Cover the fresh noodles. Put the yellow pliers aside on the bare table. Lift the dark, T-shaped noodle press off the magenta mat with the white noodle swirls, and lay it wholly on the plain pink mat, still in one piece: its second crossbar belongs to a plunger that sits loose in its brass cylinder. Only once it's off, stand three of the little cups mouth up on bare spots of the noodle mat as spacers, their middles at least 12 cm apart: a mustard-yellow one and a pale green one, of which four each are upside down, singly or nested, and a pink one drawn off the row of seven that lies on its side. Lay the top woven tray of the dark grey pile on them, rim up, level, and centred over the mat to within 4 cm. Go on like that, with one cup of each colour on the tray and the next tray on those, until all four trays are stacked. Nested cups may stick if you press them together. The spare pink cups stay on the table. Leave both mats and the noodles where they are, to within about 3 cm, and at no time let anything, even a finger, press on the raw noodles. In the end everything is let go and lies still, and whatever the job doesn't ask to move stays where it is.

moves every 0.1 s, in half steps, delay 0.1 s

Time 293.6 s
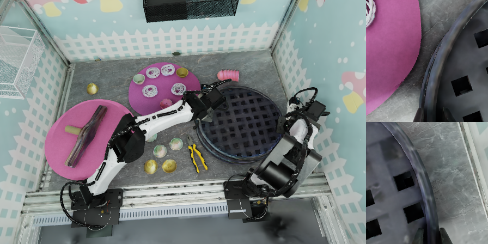C563 R603705355511587548598499479017 L515705372508587548598502481018

R494470496 L502466496498502500490
R498458502500500500490 L506458498500502496490
R500462502 L508464502
R502468502 L508470502
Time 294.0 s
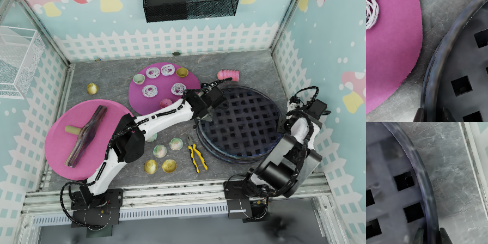C563 R603704354510588547598500479017 L514703372507588547598502481018

R500472500 L506472502
R502472502 L508474502
R502472504 L508474502
R502472504 L510474505
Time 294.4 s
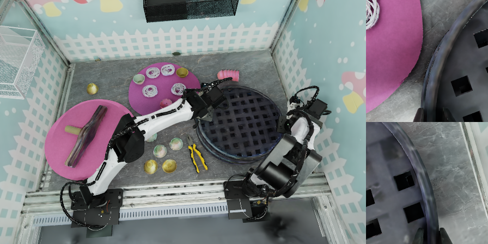C563 R602703354509588546598500479017 L514702371507588547598503481018

R502476504 L508478504
R502484502 L506484502
R500494502 L504490500
L502492500
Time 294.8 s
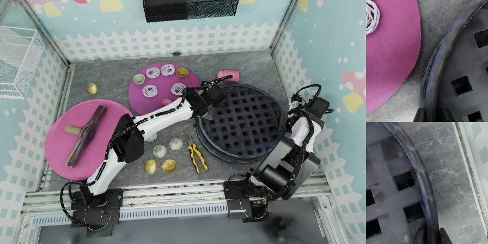C563 R603700354511588547598499479017 L515701372508588547598502480018

L502492500
L502492500
L502492500
L502492500
L502494500
L502494500
L502494500
L500494500
L500494500
L500494500
L502494500
L502494498
L500494500
L500494500
L500494500
L502496498
hold
R502484498498510502490 L506476504502502496490
R506466496498518504490 L511456509502506494490
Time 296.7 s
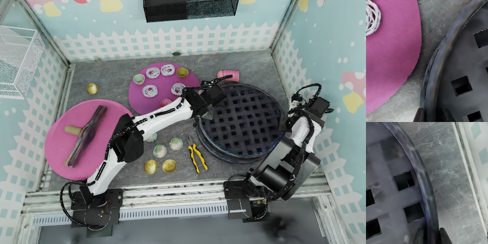C563 R603700354511587547598499479017 L515700372508587548598502480018

R475462518498518502490 L476454527502504494490
R442472536500516502490 L442462538
R411494549496514502490 L411486543
R407504552496514502490 L407502544496504498490
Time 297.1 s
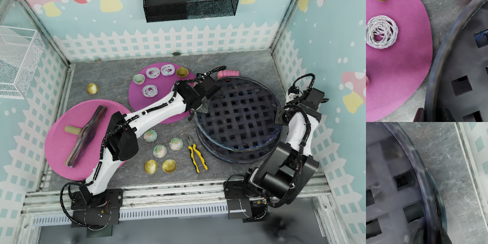C563 R593693362509586549598501480017 L504692378507586550598502482018

R412506555496514498490 L413512551498504496490
R418504561498514496490 L416514555498506496490
R418504569500512496490 L416514557500504494490
R415504571500510494490 L414514559500504496490
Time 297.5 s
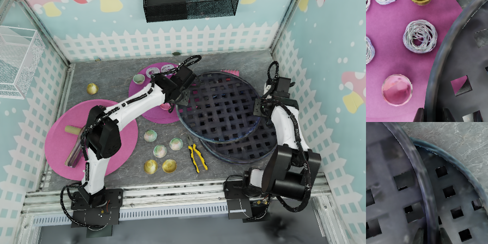C563 R574694371508588547598501482017 L485692386506588548598503483018

R413504573500508494490 L414514559500504496490
R413504573500508494490 L414512561502506496490
R413504573502506494490 L414514561502506496490
R411506571500506494490 L412514561502506496490
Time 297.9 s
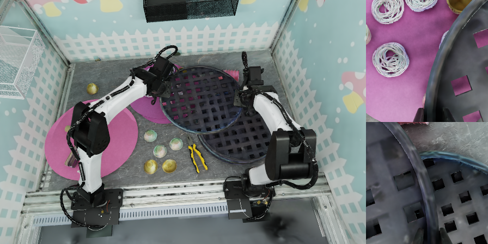C563 R556694382507588546599501484017 L467692395505588547599503485018

R411506571500506494490 L412512561500506496490
R409506571498504492490 L408514558500506496490
R410508567498504492490 L408514556500506496490
R412510565498504492490 L410514559498506496490
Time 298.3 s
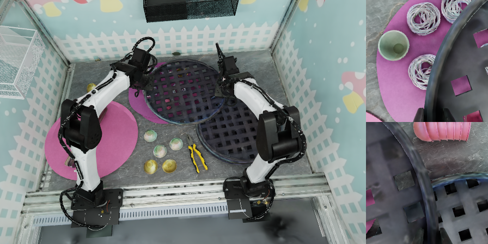C563 R537693393506588546599501487017 L448692404504588547599502488018

R412510569500504492490 L412512565500506496490
R411508575502504492490 L413512573502504496490
R419522573504504492490 L427532574502504494490
R428536568504504494490 L438552568502502492490
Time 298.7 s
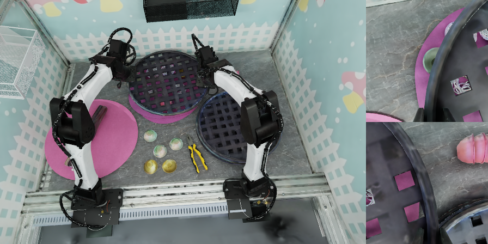C563 R518691406503587550599503490017 L429688414501586551600504491018

R465560540500506492490 L471578544497502492490
R495572520499506490490 L498592526495504492490
R516568507499506490490 L515590517495504492490
R520566503499506490490 L519588511495502492490
